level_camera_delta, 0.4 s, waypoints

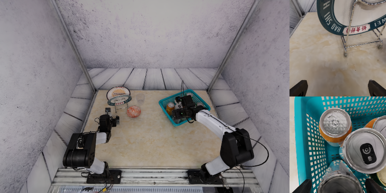R 241 760 505, -15 84 51, 96 0 29, 76. L -270 816 510, -9 48 87, 100 6 7, 88. Camera 898, 0 75 66, 100 1 0

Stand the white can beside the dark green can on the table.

R501508498500500500499
